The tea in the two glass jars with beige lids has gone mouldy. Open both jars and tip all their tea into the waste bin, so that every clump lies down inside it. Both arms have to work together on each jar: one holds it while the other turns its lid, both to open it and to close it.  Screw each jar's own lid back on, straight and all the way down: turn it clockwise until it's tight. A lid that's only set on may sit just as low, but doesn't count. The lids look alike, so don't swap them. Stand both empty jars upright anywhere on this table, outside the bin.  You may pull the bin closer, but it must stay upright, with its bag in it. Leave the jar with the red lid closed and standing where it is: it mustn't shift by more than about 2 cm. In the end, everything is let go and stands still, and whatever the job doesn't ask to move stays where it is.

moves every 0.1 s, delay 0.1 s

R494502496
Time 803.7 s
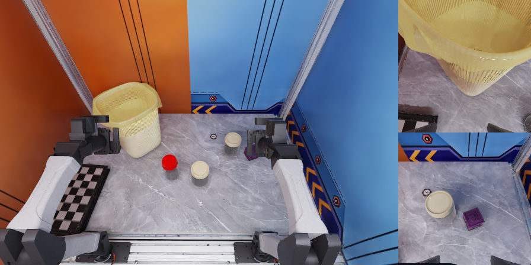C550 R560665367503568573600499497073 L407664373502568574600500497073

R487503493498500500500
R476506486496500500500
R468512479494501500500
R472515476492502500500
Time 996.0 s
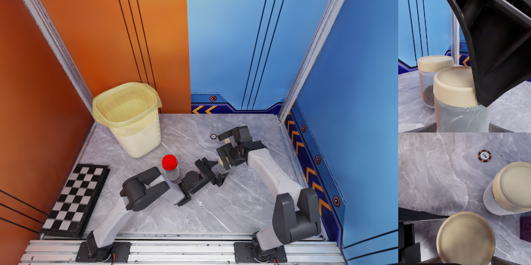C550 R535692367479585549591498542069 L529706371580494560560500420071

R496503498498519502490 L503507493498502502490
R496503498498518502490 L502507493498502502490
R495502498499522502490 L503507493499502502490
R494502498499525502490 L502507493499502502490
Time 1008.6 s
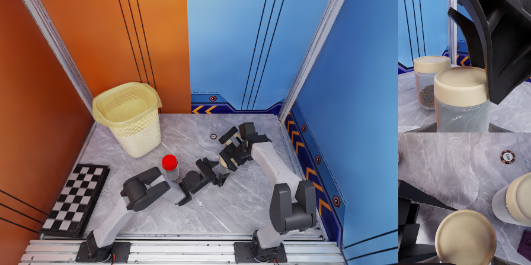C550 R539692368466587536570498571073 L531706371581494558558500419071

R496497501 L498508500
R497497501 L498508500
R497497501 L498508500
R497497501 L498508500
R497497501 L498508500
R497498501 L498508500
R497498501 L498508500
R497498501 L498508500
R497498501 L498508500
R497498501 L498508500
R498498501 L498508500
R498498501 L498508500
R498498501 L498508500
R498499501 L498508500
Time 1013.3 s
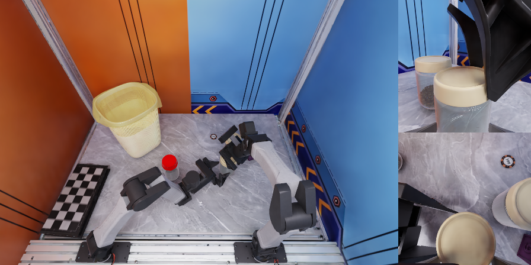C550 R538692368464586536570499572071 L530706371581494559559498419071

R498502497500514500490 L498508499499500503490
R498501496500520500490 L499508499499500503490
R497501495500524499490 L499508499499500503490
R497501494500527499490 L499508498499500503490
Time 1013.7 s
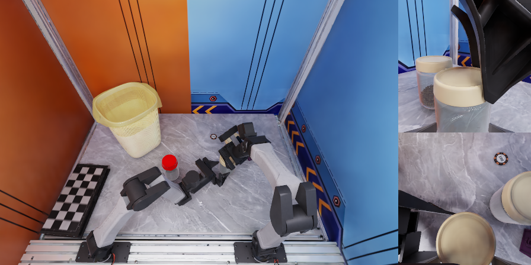C550 R537692368469586541580500560071 L530706371580494559559498419071

R496501495500528500490 L499508498499500503490
R496501495500529500490 L499508498499500503490
R497501495499527500490 L499508498499500503490
R497501495499524501490 L500508498499500503490
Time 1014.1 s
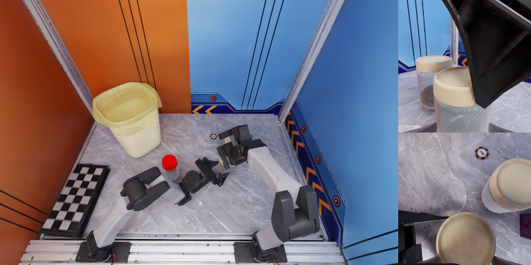C550 R535692367482586548593499537071 L530706371580494559559498420071

R498501496500519501490 L500508498499501503490
R499501496500515501490 L500508498499501503490
R499501496500512501490 L500508498499501503490
R499500496500511501490 L500508498499501503490
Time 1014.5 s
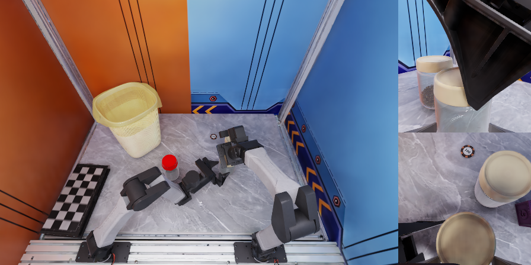C550 R535692367489586550597500522071 L530706371580494559559499420071

R499500496500510500490 L500508498499501503490
R499500496500510500490 L500508498499501503490
R499500496500510500490 L500508498499501503490
R499500496500509501490 L500508498499500503490
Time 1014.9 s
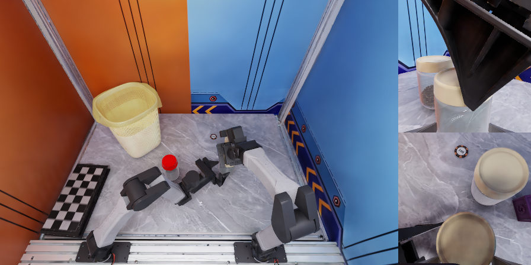C550 R534692367492586551599499516071 L530706371580494559559499420071

R499500496499509501490 L500508498
R499500496499509501490 L500508498
R499500496499510501490 L500508498
R499500496499511501490 L499508498
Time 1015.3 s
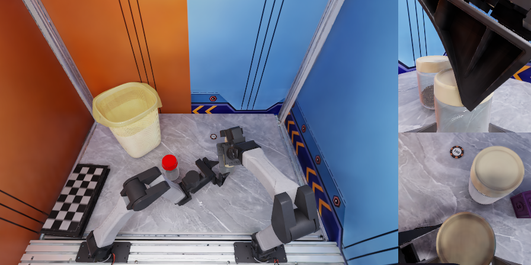C550 R534692367495586552599499510071 L530706371580494559559499419071

R498500496499511501490 L500508498
R498500497499511501490 L500508498
R498500497499511501490 L499508498
R498500497499511501490 L499508498
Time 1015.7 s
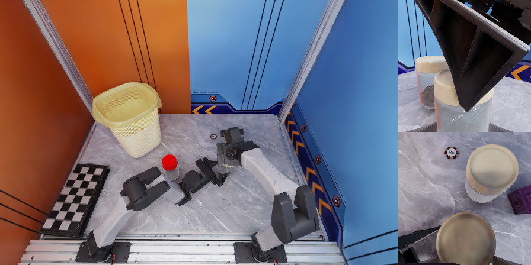C550 R534692366499585552600499503071 L530706371581494559559499419071

R498500497499511501490 L499508498
R498500497498511501490 L499508498
R498500498498511501490 L499508498
R497500498498511501490 L499508499
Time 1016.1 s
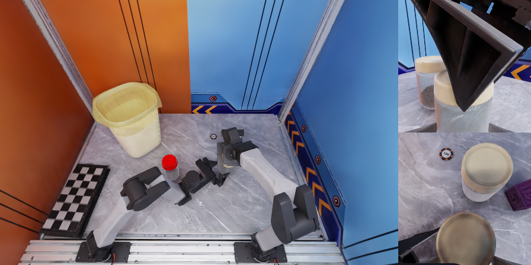C550 R533692366503585553600500496070 L530706371581494559559500419071

R497499498498511501490 L499508499
R497499498498511501490 L499508498
R497499498498511501490 L499508499
R497499498498511501490 L499508499
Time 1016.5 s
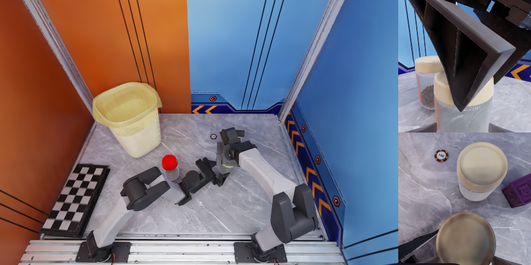C550 R533692366506585553600499490070 L530706371581494559559500419071

R497499498498512501490 L499508499
R497499498498512501490 L499508499
R497499498498512502490 L499508498
R500500500500500500490 L499508499
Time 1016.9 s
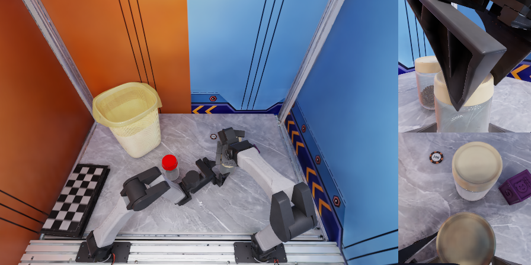C550 R533692366509585553599499483070 L530706371581494559559500419070

R500500500500500500490 L499507499
L499507499
L499507499
L499507499
L499507499
L499507499
L499507499
L499507499
L499507499
L499507499
L499507499
L499507499
L499507499
L499507499
L499507499
R500501500499502501490 L499507499
R499502500497504502490 L499507499
R499502500497506502490 L499507499
R498501500498508502490 L499507499
R498501500498510502490 L499508499
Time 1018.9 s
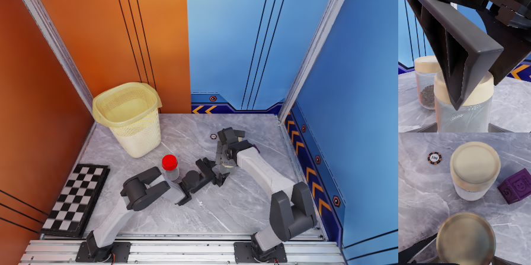C550 R533692366510585552599499483070 L530706371581494559559500419070

R500500500500500500490 L499507499
L499507499
L499507499
L499507499
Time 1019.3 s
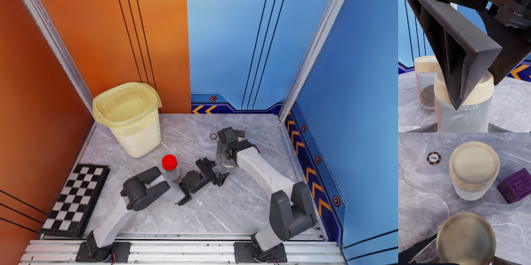C550 R533692367510585552598499482071 L530706371581494559559500419069

L499507499
L499507499
L499507499
L499507499
L499507499
L499507499
L499507499
L499507499
L499507499
L499507499
L499507499
L499507499
R500500500500500500514 L499507499
L499507499
L499507499
L499507499
R500498498 L500503499
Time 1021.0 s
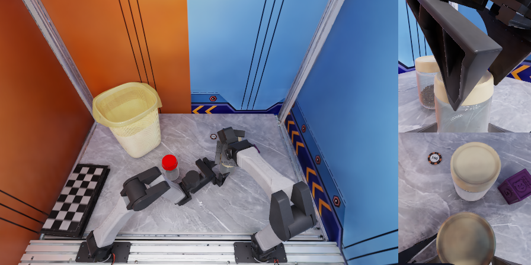C550 R533692367510585552599499483074 L530706371581494559559499419069

R500496498 L500499499
R500490495
R500484493 L500498500
R500475491
R500466488 L500498500
R506462497499501500500
R514464507498502499500 L500498499
R525478520496503496500 L500497498
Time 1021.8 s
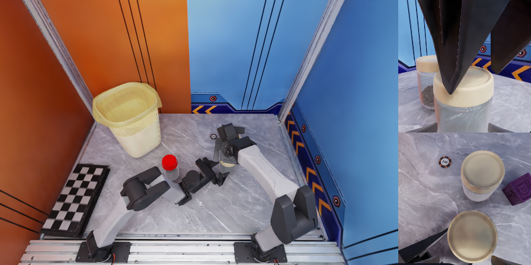C550 R527680369500582557599508488074 L530706371580494559559499420069

R539499522490503491500 L499495498
R543518515486503488500 L499493498
R541529512484503487500 L499488498499501502490
R536527511486502488500 L499483498
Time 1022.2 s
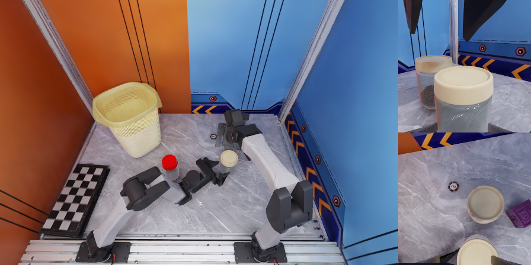C550 R532677380498581558599511488074 L530706371580495559559499419069

R532523511489502489500 L502480490499502502490
R531521507490503489500 L504478483500504501490
R528518499491504489500 L509478470501506500490
R526514497492505489500 L515478457501509498490
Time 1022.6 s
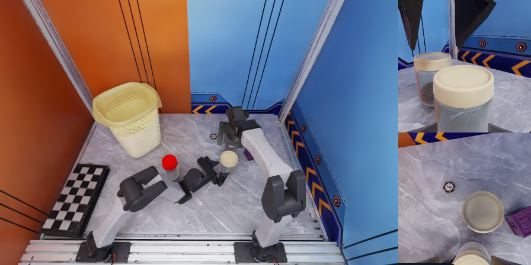C550 R533680384497583555599510490074 L530706369581501558558500419069

R526512495493505490500 L516477460502509497490
R526512495493505490500 L517477457503509496490
R526512495493505490500 L516477457503510495490
R526512495493506489500 L513477461503509495490
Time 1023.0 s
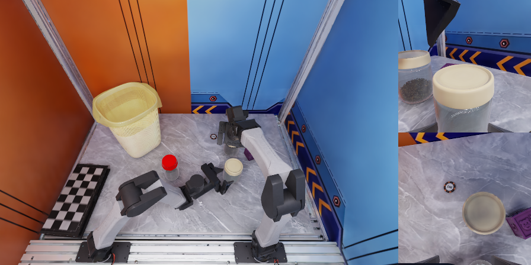C550 R534680385497583555599510490074 L535706358585503552552500414068

R525511494493506490500 L515477457502510495490
R521509492493505491500 L516477455502510495490
R517506491494504492500 L515478458502510495490
R512503492496503494500 L514479461502509494490
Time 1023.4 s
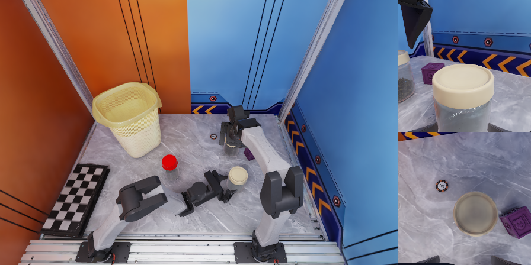C550 R538683384503586551599505487074 L539706346589503545545500411068

R507502495498502496500 L511481467502508494490
R504501497 L509482472502506494490
L506482479502505494490
L505486484502504494490
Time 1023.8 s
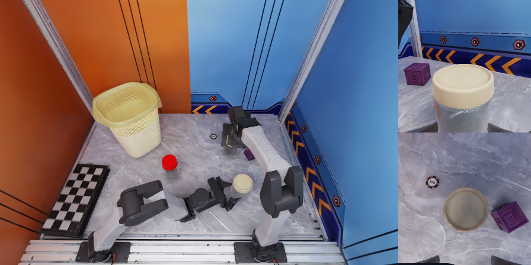C550 R540683383507587549599500485074 L541706339592503540540501408068

L503489488502503495490
L503491489502503495490
L503494489502503495490
L503496490502503494490
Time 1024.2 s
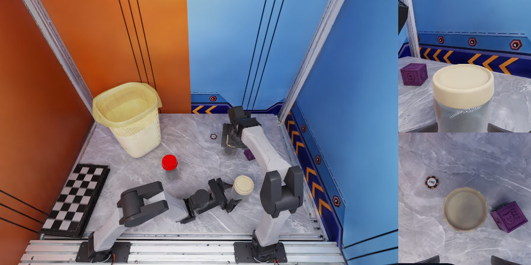C550 R540683383507587549599500485074 L541706339592503540540501408068

L503499490502503495490
L502500490501503496490
L502502490501503497490
L502502490501503497490
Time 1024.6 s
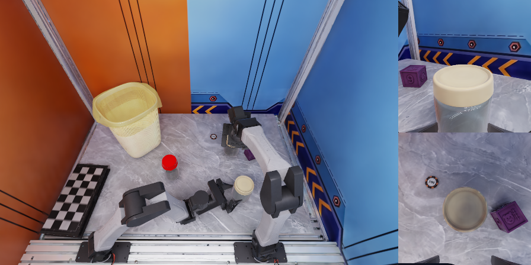C550 R540683383507587549599500485074 L542706339592499540540500408068

L502502490500503498490
L501502490500503498490
L501502490
L501502491
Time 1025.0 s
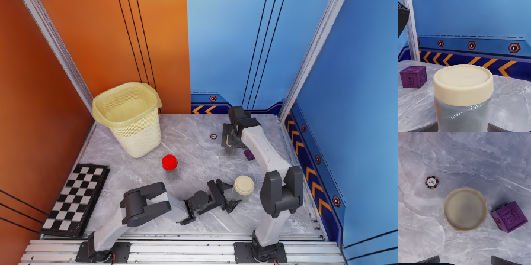C550 R540683383507587549599500485074 L542706339592499540540500408068

L501502491
L501502491
L501502491
R498499501 L501502491
R499499502 L501502491
R499498502 L501502490
R499498501 L501502491
R499499501 L501502491
R499499501 L501502491
L501502491
L501502490
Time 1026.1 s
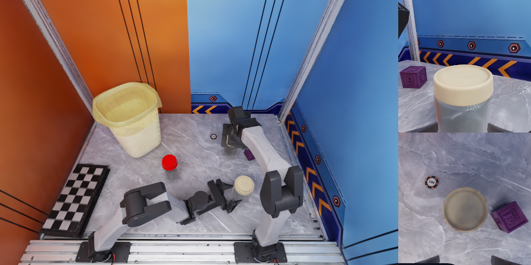C550 R540683383507587549599500485074 L542706339592499540540500408068

L501502490
R500503503 L501501495500503499514
R501508506 L500500500500503499507
R502515512 L500500499500503499506
R503523517 L501486502502501495500
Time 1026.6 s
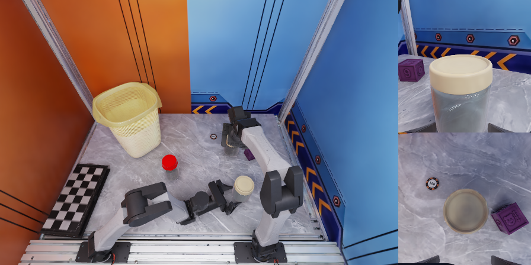C550 R540683384507586551599501485074 L541715337592508537537500407074

R504526519499500499500 L502465502504500490500
R504527519 L498464501503500492500
R503521516 L490463498502500495500
R502515514 L482462495500500498500
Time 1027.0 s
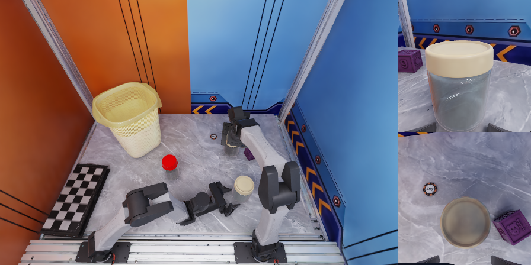C550 R541689389508586551599501484074 L540715336592510537537500407074

R502510510 L473456497500499500500
R501506509 L469451501500498500500
R501503508 L467444508501497498500
R501503508 L468436517502496494500
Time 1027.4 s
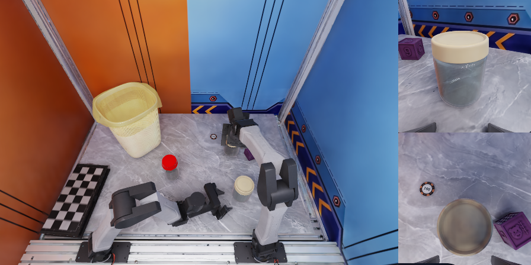C550 R541690390508586550599500484074 L528715332590525536537500407074

R501503507 L473431524504496491500
R501503507 L487432521506497487500
R500503506 L490427520507497485500
R499502504 L486424519508497485500
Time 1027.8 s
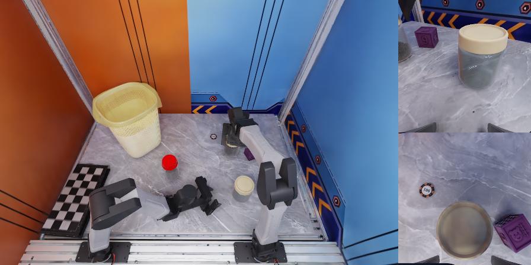C550 R541691391508586550599500484074 L518712337586534538540499409074

L490426518508498484500
L500429518510498482500
L498429518510498483500
L488427519510498485500
